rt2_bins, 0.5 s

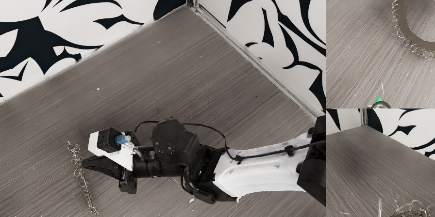R 402 -23 161, 61 77 -18, 78 -62 0, 2. L 387 189 169, 44 -66 -61, -83 -55 1, 17. Camera 136 -4 753, 41 -30 -86, -59 -81 0

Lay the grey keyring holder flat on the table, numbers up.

0 141 156 111 95 152 126 255 128 128 129 128 127 128 220
